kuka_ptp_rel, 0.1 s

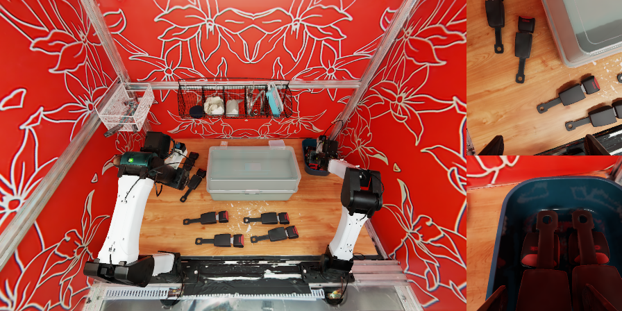R joints -8 118 78 -1 -1 -1, 548 -388 84, 75 -10 -65, -13 -99 -1, 62. L joints -6 75 97 -88 5 13, 252 266 304, 39 -14 -91, -33 -94 0, 69. Camera -129 66 887, 65 0 -76, 0 -100 0

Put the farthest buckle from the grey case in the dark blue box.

R: PTP_REL {A1 0.04, A2 -3.05, A3 -0.52, A4 -3.58, A5 -0.65, A6 -0.75}
R: GRIP(61.2)
L: GRIP(70.4)
